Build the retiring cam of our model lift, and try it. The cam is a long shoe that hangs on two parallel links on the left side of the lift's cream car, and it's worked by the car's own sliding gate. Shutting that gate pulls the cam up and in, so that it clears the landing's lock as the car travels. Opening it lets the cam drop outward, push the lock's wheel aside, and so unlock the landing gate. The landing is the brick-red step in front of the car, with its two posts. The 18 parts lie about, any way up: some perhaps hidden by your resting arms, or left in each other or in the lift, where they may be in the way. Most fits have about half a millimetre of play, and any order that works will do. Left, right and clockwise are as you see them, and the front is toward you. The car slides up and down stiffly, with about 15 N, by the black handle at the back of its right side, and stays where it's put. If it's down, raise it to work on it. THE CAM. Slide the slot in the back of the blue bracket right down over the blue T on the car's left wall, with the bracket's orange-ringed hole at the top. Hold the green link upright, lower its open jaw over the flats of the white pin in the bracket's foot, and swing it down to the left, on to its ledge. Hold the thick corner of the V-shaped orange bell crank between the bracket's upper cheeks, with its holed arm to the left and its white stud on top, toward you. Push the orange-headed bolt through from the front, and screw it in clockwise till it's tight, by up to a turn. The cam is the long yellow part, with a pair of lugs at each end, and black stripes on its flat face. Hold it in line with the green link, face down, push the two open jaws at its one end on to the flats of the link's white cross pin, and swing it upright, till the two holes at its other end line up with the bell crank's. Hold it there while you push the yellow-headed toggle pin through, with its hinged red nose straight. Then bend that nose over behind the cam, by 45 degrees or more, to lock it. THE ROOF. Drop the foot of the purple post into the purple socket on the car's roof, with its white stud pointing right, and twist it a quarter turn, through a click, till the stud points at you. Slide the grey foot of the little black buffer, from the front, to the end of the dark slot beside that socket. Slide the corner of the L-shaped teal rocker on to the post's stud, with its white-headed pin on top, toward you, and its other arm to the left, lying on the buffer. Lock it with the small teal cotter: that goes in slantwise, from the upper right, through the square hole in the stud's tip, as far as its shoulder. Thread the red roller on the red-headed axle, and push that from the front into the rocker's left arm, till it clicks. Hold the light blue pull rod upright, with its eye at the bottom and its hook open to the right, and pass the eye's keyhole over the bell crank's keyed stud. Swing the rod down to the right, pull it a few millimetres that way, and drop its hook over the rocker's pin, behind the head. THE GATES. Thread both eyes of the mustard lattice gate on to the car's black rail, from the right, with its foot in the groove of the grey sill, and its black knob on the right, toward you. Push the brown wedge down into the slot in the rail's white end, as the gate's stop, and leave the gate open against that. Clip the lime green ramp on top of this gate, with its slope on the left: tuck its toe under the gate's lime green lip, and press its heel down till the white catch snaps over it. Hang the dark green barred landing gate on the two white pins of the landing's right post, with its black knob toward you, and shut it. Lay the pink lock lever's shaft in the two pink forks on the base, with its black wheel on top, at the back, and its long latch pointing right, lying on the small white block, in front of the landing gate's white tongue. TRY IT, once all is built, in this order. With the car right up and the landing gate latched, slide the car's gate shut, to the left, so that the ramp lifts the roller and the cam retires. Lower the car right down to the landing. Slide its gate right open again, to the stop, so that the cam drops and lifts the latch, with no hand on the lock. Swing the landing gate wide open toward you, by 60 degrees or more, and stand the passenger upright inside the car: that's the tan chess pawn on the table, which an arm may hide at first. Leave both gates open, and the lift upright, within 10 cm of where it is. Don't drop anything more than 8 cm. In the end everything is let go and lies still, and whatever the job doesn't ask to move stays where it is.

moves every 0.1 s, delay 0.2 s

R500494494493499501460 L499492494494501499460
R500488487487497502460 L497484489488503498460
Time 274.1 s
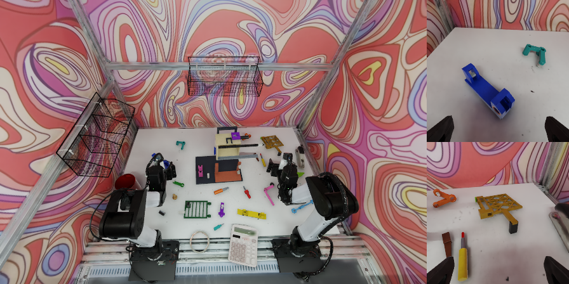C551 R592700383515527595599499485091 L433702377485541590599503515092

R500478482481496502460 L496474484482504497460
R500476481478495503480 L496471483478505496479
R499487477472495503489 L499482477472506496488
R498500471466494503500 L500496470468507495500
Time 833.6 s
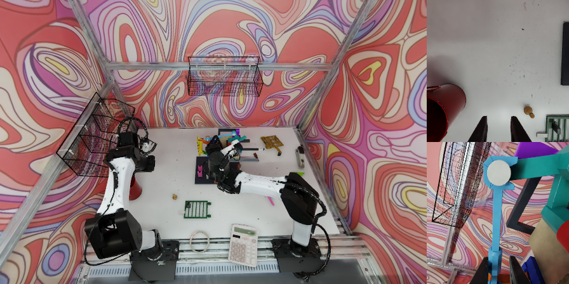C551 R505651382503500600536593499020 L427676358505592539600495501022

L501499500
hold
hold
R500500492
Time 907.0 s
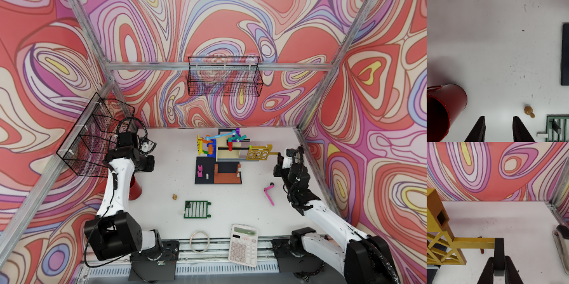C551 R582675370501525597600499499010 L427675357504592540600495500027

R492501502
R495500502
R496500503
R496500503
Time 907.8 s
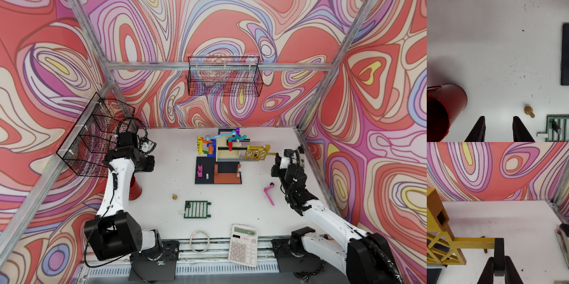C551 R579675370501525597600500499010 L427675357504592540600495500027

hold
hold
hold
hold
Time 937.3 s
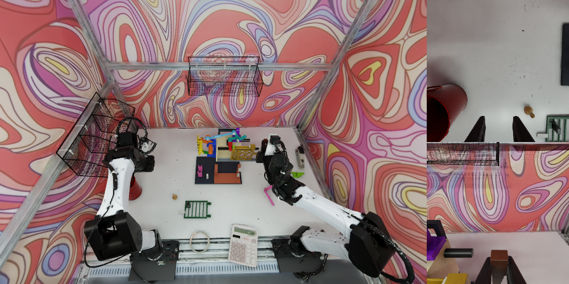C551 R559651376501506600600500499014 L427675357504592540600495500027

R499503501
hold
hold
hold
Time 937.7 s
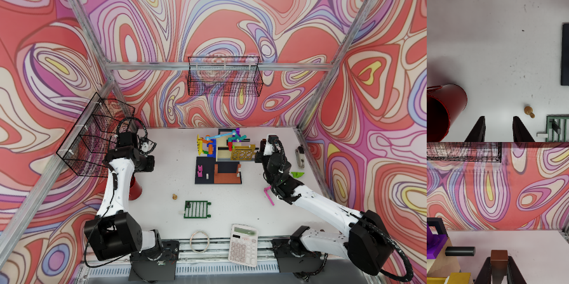C551 R558652377500508600600499500014 L427675357504592540600495500027

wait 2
R500502501500499500490
R500504501499498500490
R499506501499497501490
R499508501498497501490
R499508500498497501490
R500508500
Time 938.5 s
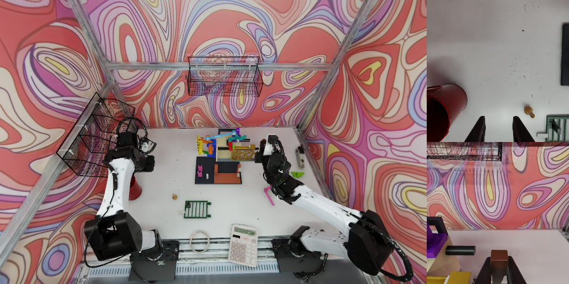C551 R558652377499508600600500501014 L427675357504592540600495500027

R501508500
R501507500
R502507500
R502507500
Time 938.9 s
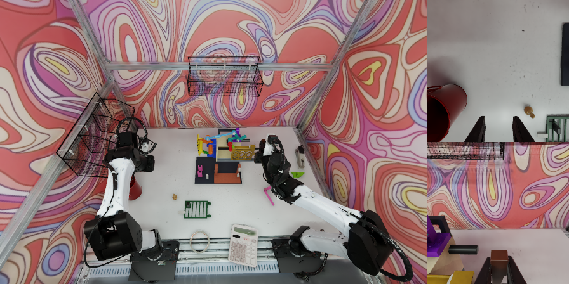C551 R557653377498509600600501502014 L427675357504592540600495500027

R501507499
R500506499
R500505499
R500506499
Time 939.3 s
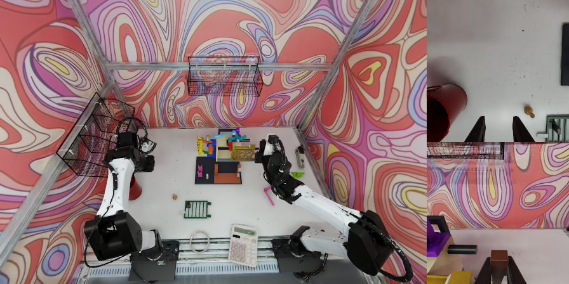C551 R558653377498509600600501502014 L427675357504592540600495500027

R500505499
R500505499
R500505499
R500505499
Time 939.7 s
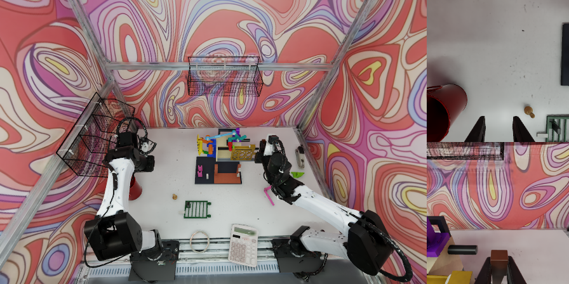C551 R558653377498508600600502502014 L427675357504592540600495500027

R500505499
R500505499
R500505500
R500504500
hold
R499498501
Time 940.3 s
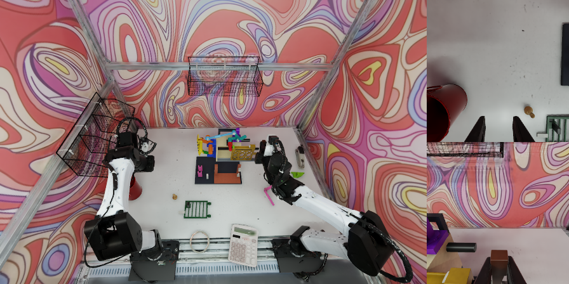C551 R559655377498511599600500502014 L427675357504592540600495500027

R499498501
R499497501
R499497500
R499496500
R499496500
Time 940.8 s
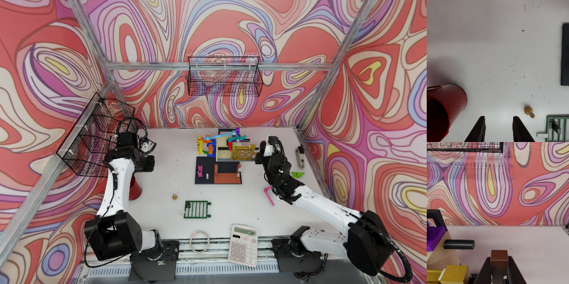C551 R558655377498511599600500502014 L427675357504592540600495500027

R499500500502501500490
R499504500
R499507499
R499506500
R500506500502501500490
R500507499
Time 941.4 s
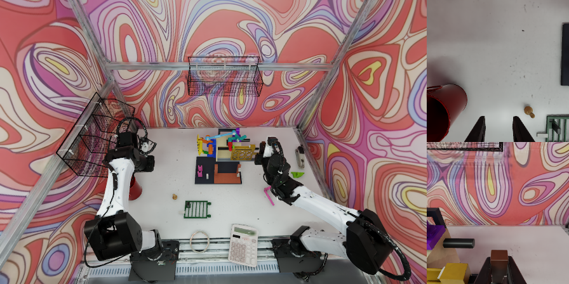C551 R558657377498510599600500501014 L427675357504592540600495500027

R500508499502502500490
R500507499
R501504499
R500504500
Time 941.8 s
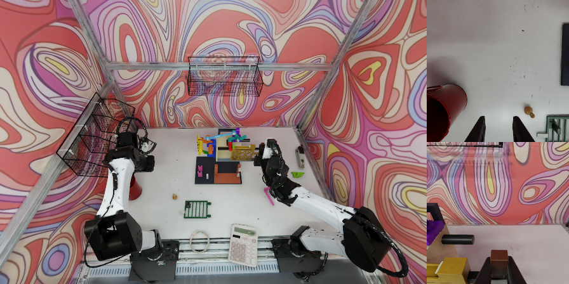C551 R558659377499509600600501501014 L427675357504592540600495500027

R500504500
R500504500
R500504500
R500504500
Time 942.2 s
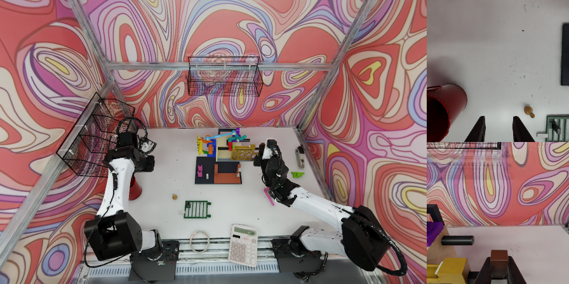C551 R558659377500508600600501500014 L427675357504592540600495500027

R500504500
R500504500
R500504500
R500504500
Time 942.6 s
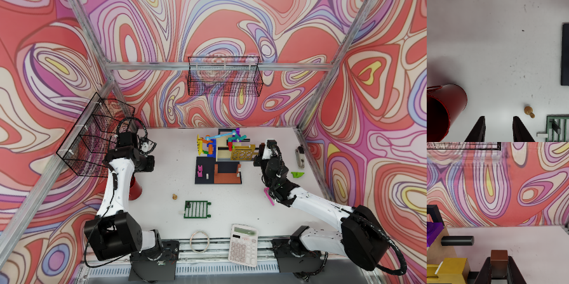C551 R558659377500507600600501500014 L427675357504592540600495500027

R500504500
R500504500
R500504500
R500504500499500499514
R500504500499500499512
R500504500499500499510
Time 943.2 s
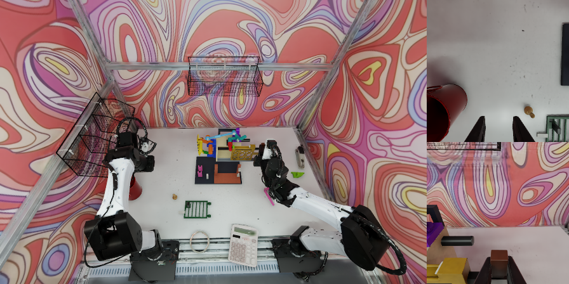C551 R558659377500507600600501500015 L427675357504592540600495500027

R501496500
R500496500
R500496500
R500496500
R500496500
R500497500
R500497500
R500497500
R500497500
R500497500
R500497500
R500497500
R500497500
R500497500
R500497500
R500497500
R500496492
R500496486
R500496482
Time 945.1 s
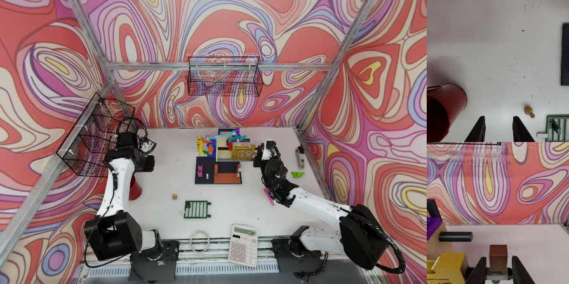C551 R558661376500509600600499500025 L427675357504592540600495500027

R504495486
R505496488502502502500
R505495490502503502500
R505495489502502502500
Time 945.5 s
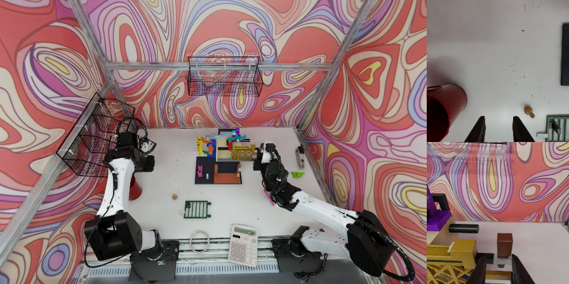C551 R557661372499511599600498502025 L427675357504592540600495500027

R505494489503502503500
R506495489503503503500
R505495489503503503500
R505495492503502503500
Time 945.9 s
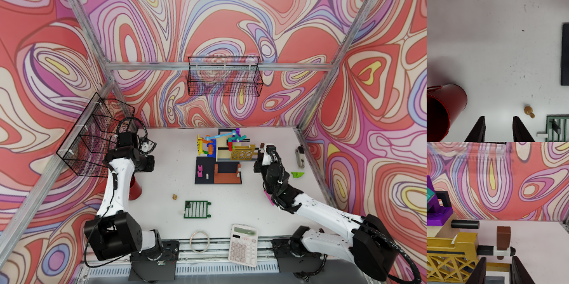C551 R557660369498511599600497502025 L427675357504592540600495500027

R505495495503502503500
R505495497503502503500
R504495498503502503500
R504495498503502503500
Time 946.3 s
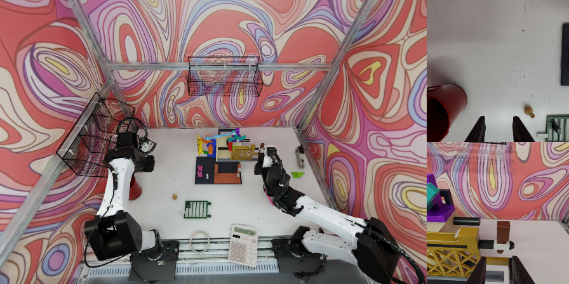C551 R557660367499511599600497502025 L427675357504592540600495500027

R504494498503502504500
R503494499503502504500
R502493499503501504500
R501495500503501503500
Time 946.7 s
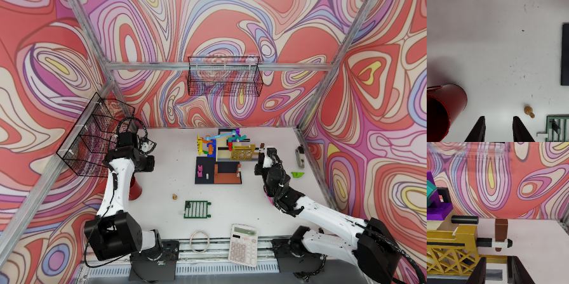C551 R558660367500511599600497500025 L427675357504592540600495500027

R501496500502500502500
R500498500
hold
hold
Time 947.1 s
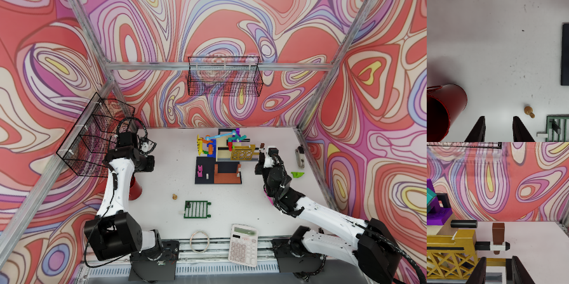C551 R558659367500508600600499500025 L427675357504592540600495500027

hold
hold
R498508491498497501505
R497515482496494502505
R505520479493495500500
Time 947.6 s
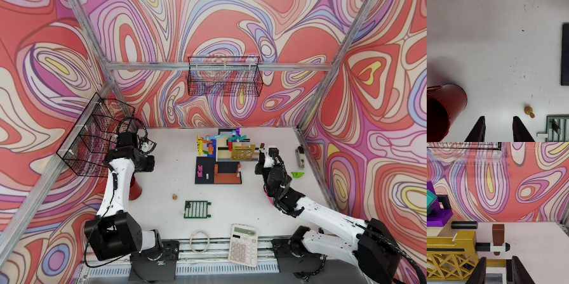C551 R558659366500508600600500500027 L427675357504592540600495500027

R511522483490496497500
R514523488489498494500
R511524491488498493500
R508527498489500494500
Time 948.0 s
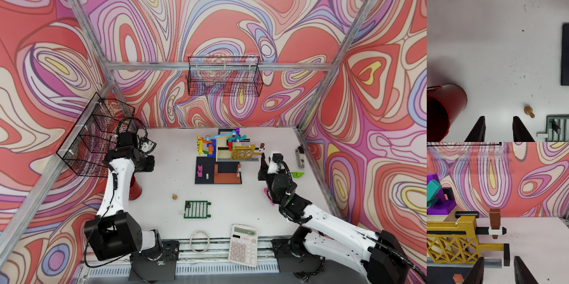C551 R561661360496511599600502504030 L427675357504592540600495500027

R504526502490501495500
R502524505491501497500
R501522506492502498500
R501519506493502499500
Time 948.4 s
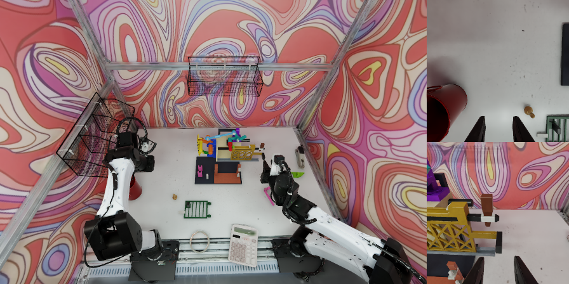C551 R562666359496518598600499504030 L427675357504592540600495500027

R501517506494502499500
R503515506495503499500
R502511505496502499500
R502508503497501499500
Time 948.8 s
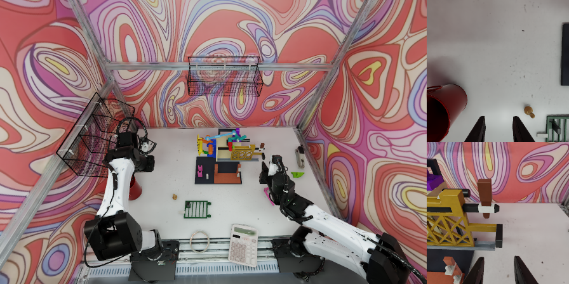C551 R563670360498523597600500502030 L427675357504592540600495500027

R502505502
R502505502
R501505502
R501505502
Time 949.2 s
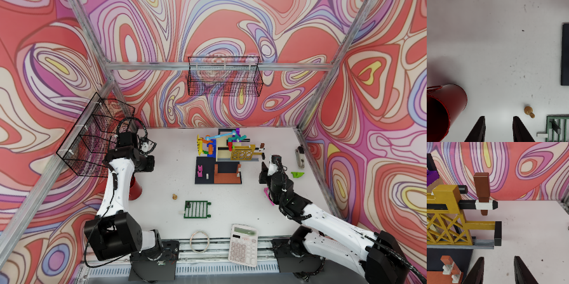C551 R563671361499524597600500501030 L427675357504592540600495500027

R501505502
R500503501
hold
hold
hold
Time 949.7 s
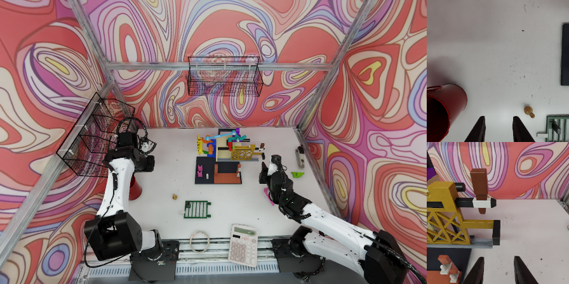C551 R563672361499525597600499501030 L427675357504592540600495500027

hold
hold
R500498501
R499498501
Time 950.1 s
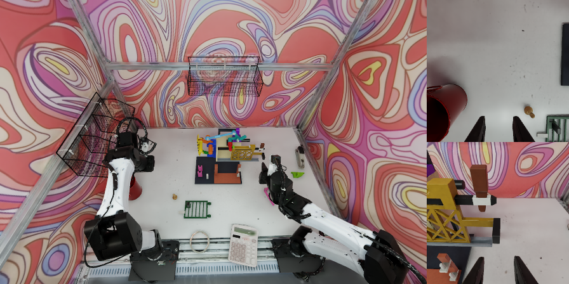C551 R563673361499526597600498501030 L427675357504592540600495500027

R499499508501501501500
R498499515
R498497514
R497492514504501503500
R496488513505500503500
R496489515505500503500
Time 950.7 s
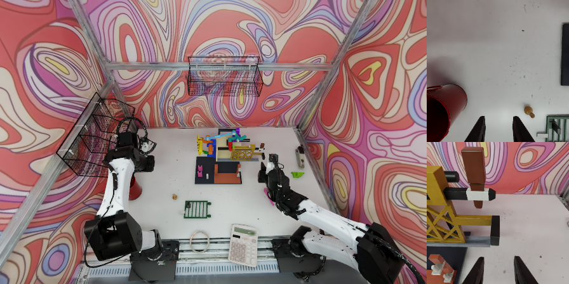C551 R563676364501529596600497500030 L427675357504592540600495500027

R497490512504500503500
R497490511504500502500
R498491511504500502500
R499491512504500502500
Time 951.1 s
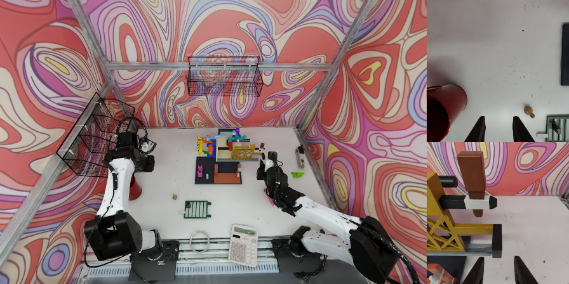C551 R563676368501528596600498499030 L427675357504592540600495500027

R499492511504500502500
R498491508504499501500
R497490505504499501500
R498490503504499501500
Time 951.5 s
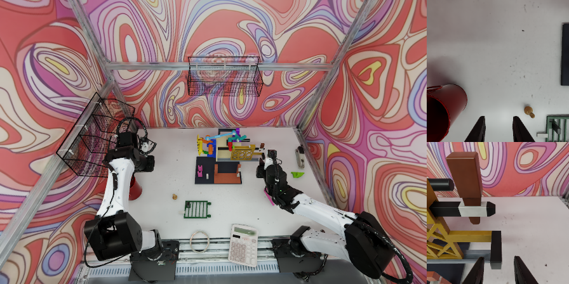C551 R563677370502528596600499498030 L427675357504592540600495500027

R499491503504499500500
R499491503503499500500
R499492502
R499494502
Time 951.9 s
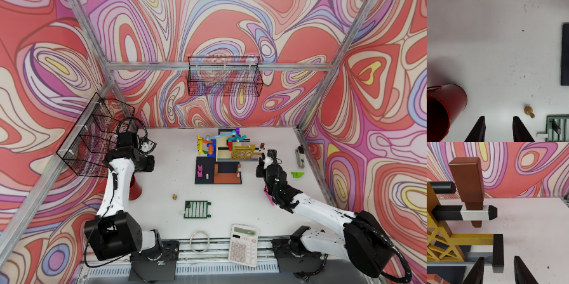C551 R562676371501527596600500499030 L427675357504592540600495500027

R499495501
R500497501
R500498500
hold
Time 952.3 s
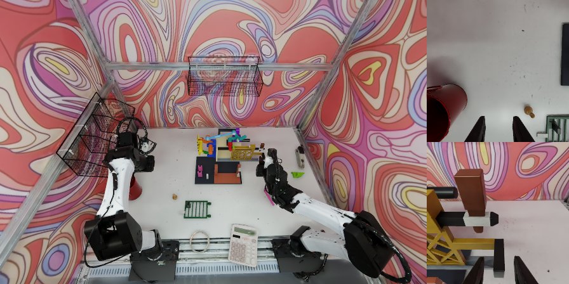C551 R562675371500525597600500500030 L427675357504592540600495500027

hold
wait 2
R506501499500500500487
R511501499500500500487
R511501499500500500493
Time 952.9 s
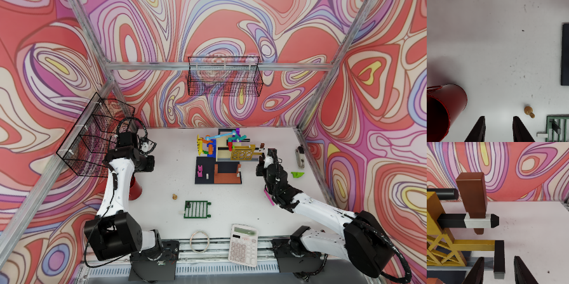C551 R562675371500525597600500500024 L427675357504592540600495500027

R510502497
R509506495
R510508495498498498500
R508509494498498498500
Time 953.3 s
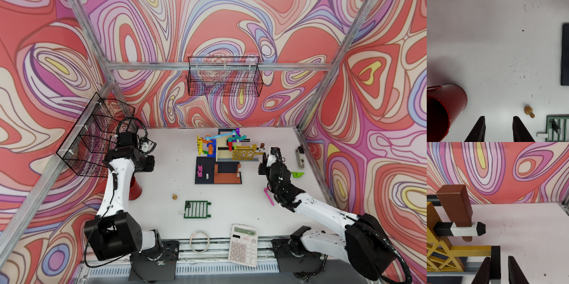C551 R566673372501523597600501499018 L427675357504592540600495500027

R508511495497498498500
R508512494497499498500
R509513494497499498500
R507513494497499498500
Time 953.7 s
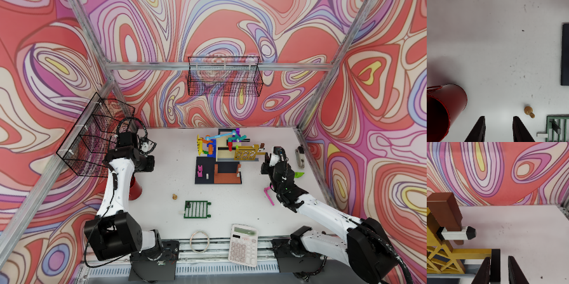C551 R568672372500522597600501500018 L427675357504592540600495500027

R504514494496499498500
R502513494496499498500
R502513494497500498500
R502513494497500498500
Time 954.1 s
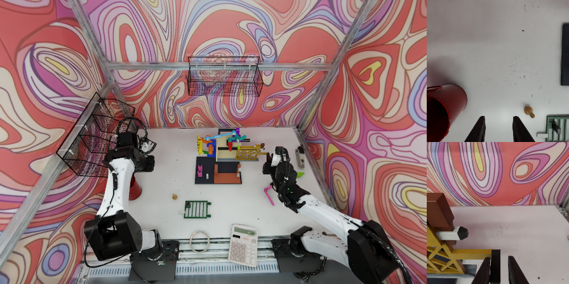C551 R569672372500522597600501500018 L427675357504592540600495500027

R502513495497500499500
R502511496497500499500
R502508497
R502505498
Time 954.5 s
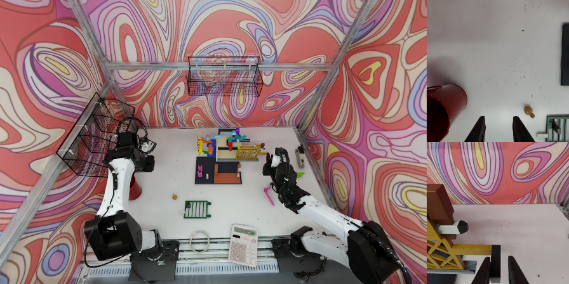C551 R569674371499524597600500501018 L427675357504592540600495500027

R502504499
R502504499
R502503499
R502503499
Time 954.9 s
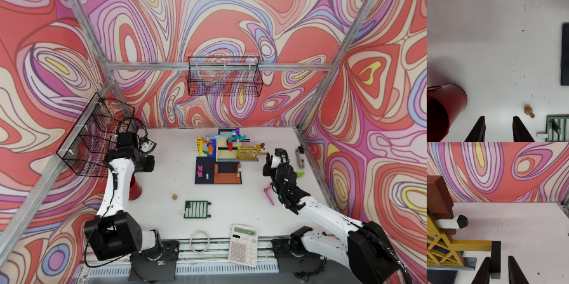C551 R569674371498524597600500502018 L427675357504592540600495500027

R502504499
R502503499
R502503499
R502503499
R502503500
R502503500
R502503500
R502503500
R501503500
R500503500
R498503500
R498502500
R498501501
hold
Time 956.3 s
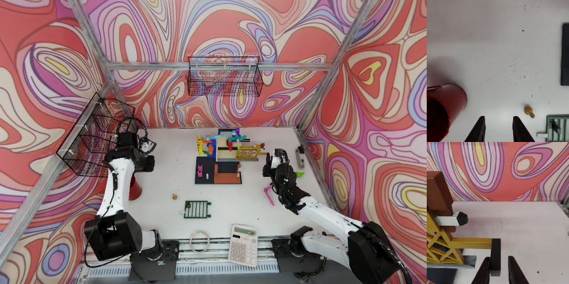C551 R569675370499525597600499501018 L427675357504592540600495500027

R498500501
R498500501
R498500501
R498500502
R499499502
R499498502
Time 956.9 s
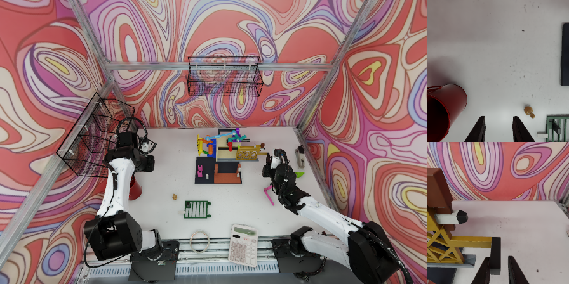C551 R569675370500526597600499500018 L427675357504592540600495500027

R498496501
R498496501
R498496501
R499496501
R498494493501500501509
R499493487501500501509
R499491483501499501505
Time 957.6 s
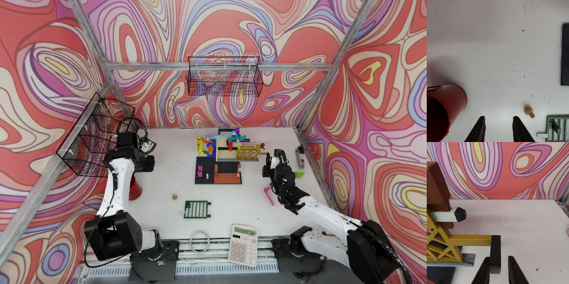C551 R570676370501526596600498500019 L427675357504592540600495500027

R497490486502498502500
R496492488502498502500
R496496489501498501500
R495495488501497502500
